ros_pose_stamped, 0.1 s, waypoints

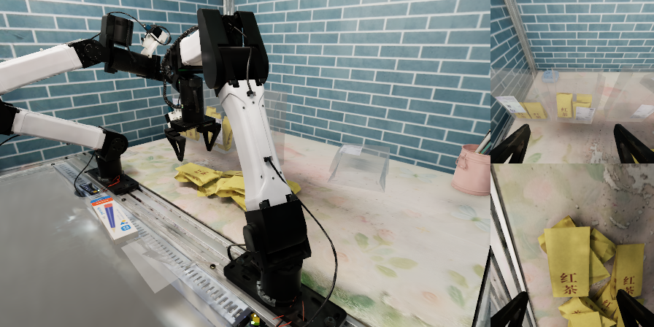R 150 96 107, 3 5 -100, 100 -2 2, 92. L 235 301 291, 96 1 -27, 1 -100 0, 88. Camera -292 -502 377, 67 63 -39, 68 -73 0
right_pose: {position: {x: 0.1499, y: 0.0960, z: 0.1066}, orientation: {x: -0.712, y: -0.701, z: -0.026, w: 0.009}}
right_gripper: {position: 0.0918}
left_pose: {position: {x: 0.2346, y: 0.3005, z: 0.2914}, orientation: {x: -0.796, y: -0.003, z: -0.605, w: 0.002}}
left_gripper: {position: 0.0882}

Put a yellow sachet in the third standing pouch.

right_pose: {position: {x: 0.1521, y: 0.0997, z: 0.0981}, orientation: {x: -0.715, y: -0.698, z: -0.034, w: -0.011}}
right_gripper: {position: 0.0922}
left_pose: {position: {x: 0.2346, y: 0.3005, z: 0.2908}, orientation: {x: -0.796, y: -0.003, z: -0.605, w: 0.003}}
left_gripper: {position: 0.0886}
